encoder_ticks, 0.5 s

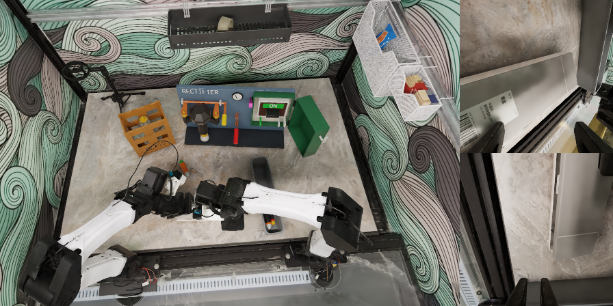R joints 66 93 70 -65 -1 -20, 114 -38 106, 0 4 -100, 100 -6 0, 12. L joints -30 70 31 -25 36 -35, 166 90 78, 1 -69 -72, -8 -72 69, 71. Camera -103 -26 992, 46 -2 -89, -7 -100 -1
2803,3105,2845,1308,2038,1815,12,1703,2846,2404,1765,2461,1653,71

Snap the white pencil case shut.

2803,3105,2845,1308,2038,1815,11,1699,2866,2381,1767,2439,1637,72
